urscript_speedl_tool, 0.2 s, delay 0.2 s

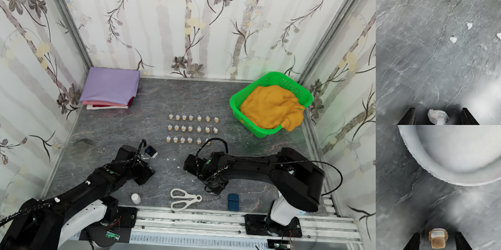R 123 860 299, 17 97 19, 74 1 -68, 38. L -150 862 358, 43 79 44, 72 -1 -69, 43. Camera 877, 1 83 56, 100 -2 0

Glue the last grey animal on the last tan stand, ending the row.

speedl(in_tool([-0.001, 0.002, 0.005, -0.03, 0.00, -0.02]), a=5) # right
rq_move(192) # right
speedl(in_tool([0.000, 0.000, 0.000, 0.00, 0.00, 0.00]), a=5) # left
rq_move(179) # left
